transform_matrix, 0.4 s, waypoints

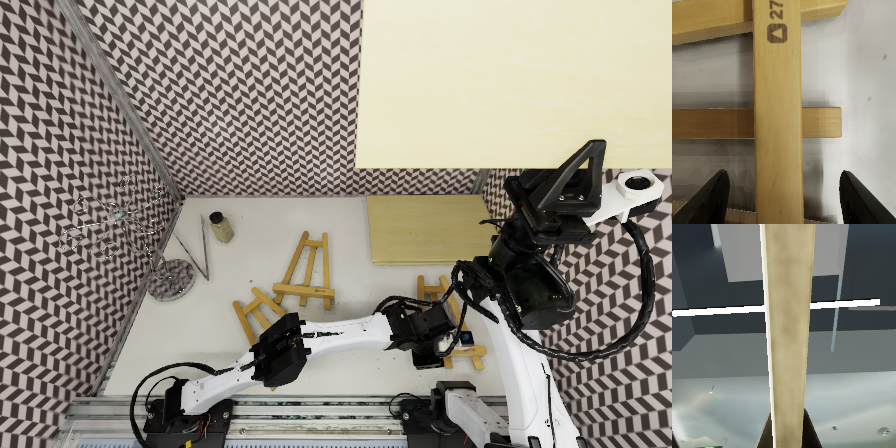R 140 -304 688, 5 -1 100, 100 0 -5, 9. L 142 -309 36, 2 -53 -84, -100 2 -3, 58. Camera -110 -59 881, 63 1 -78, 0 -100 -1
right matrix: 0.000 0.999 0.048 0.140 -1.000 0.001 -0.006 -0.304 -0.006 -0.048 0.999 0.688; gripper: 0.009
left matrix: -0.034 -0.999 0.016 0.142 -0.845 0.020 -0.535 -0.309 0.534 -0.032 -0.845 0.036; gripper: 0.058

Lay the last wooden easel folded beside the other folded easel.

right matrix: 0.000 0.999 0.050 0.141 -1.000 0.000 -0.005 -0.304 -0.005 -0.050 0.999 0.688; gripper: 0.000
left matrix: -0.091 -0.990 -0.109 0.173 -0.848 0.134 -0.512 -0.214 0.522 0.045 -0.852 0.093
